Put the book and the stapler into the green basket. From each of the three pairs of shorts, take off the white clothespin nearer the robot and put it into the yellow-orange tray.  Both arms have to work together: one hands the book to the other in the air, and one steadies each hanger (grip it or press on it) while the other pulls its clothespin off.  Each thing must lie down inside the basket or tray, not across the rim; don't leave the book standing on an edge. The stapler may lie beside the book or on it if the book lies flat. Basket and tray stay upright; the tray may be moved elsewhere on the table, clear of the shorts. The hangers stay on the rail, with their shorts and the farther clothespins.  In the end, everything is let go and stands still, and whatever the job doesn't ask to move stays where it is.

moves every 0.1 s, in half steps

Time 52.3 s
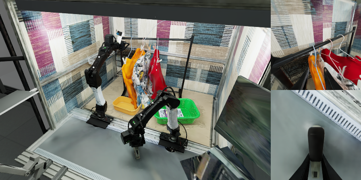C532 R495725445496596527599500516025 L477599609572502569568512428035

R527400549
R534404568
R537414579
R538432581496496499490
R534456559497494494490
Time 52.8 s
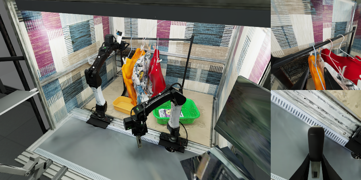C532 R499713458497596526599500512025 L477599609572502569568512428035

R537460559497494494490
R538458561497494497490
R544450572494494500490
R534454556496494501490
R537456554496492501490
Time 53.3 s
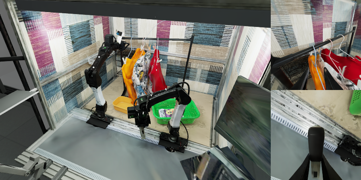C532 R505707471499597526599498511025 L477599609572502569568512428035

R541460555496492499490
R547458566494492500490
R538462552496494501490
R541462547496490501490
R545464548496490501490
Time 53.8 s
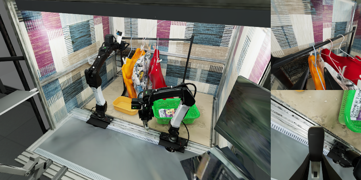C532 R512702482500597525599497511025 L477599609572502569568512428035

R552460561496492501490
R544464547497492503490
R544466538497490503490
R545466542496488504490
R554464554497492506490
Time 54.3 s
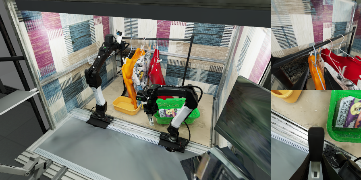C532 R522699494503597523600495508025 L477599609572502569568512428035

R541466541499492507490
R541468535499488507490
R543468539499488507490
R554464551500492508490
R535464538504490510490
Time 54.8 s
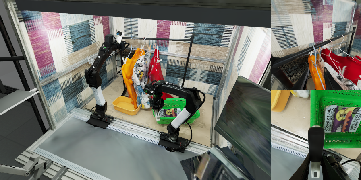C532 R535697504507598520600492504025 L477599609572502569568512428035

R534464537504486510490
R538464541506486511490
R552464555507492513490
R533464541510490513490
R527466541511486514490
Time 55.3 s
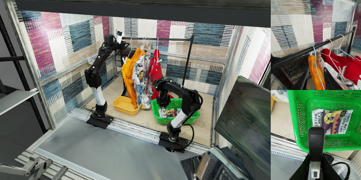C532 R547696510509598516600491503025 L477599609572502569568512428035

R533468547514486514490
R551470559514492514490
R535470552516490513490
R533472552517486511490
R538476555517486511490
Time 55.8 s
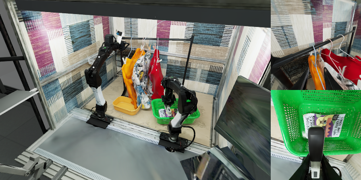C532 R558697516507599514600493502025 L477599609572502569568512428035

R555478561518490510490
R541476555520490508490
R541478555520486508490
R547480558520486508490
R562484562521490510490
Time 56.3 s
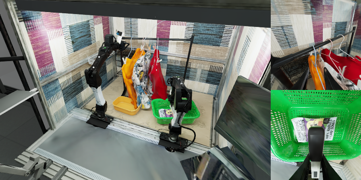C532 R571699521505599512600495500025 L477599609572502569568512428035

R547480555523490506490
R548480554525488506490
R554482554525488506490
R569488558524490507490
R555484552523490503490
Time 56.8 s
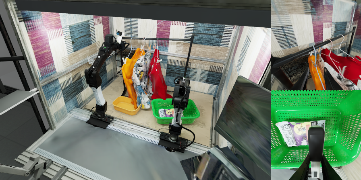C532 R584704524503599512600497498025 L477599609572502569568512428035

R554484556525488503490
R558486555527488501490
R572492558527490504490
R561488552524492501490
R555496555525490500490
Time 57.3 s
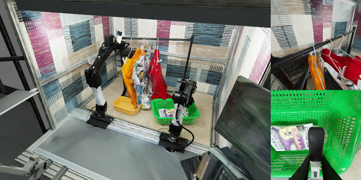C532 R596709527501599513600500498025 L477599609572502569568512428035

R552506558527488501490
R551508556527490501490
R541522547525492500490
R524524541524492499490
R510526535523492500490
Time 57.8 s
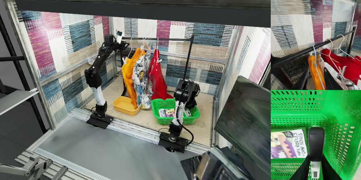C532 R602718531500599515600500500025 L477599609572502569568512428035

R509514531521494501490
R509508531521496501490
R510502530521496499490
R506504528520496500490
R506502525518496501490
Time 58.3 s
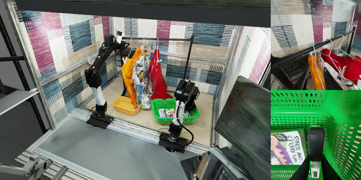C532 R603724531500598517600500501025 L477599609572502569568512428035

R506496525518496501490
R501500518516496501490
R500504514513496501490
R499508510511496503490
R499510504508496503490
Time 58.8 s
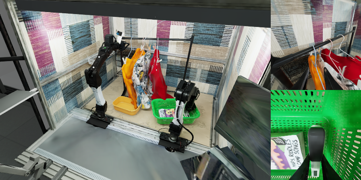C532 R603725533500598522600500501025 L477599609572502569568512428035

R497508503506496503520
R496506501506496503520
R497504503506498503515
R504492513508498500500
R507486518510498499500
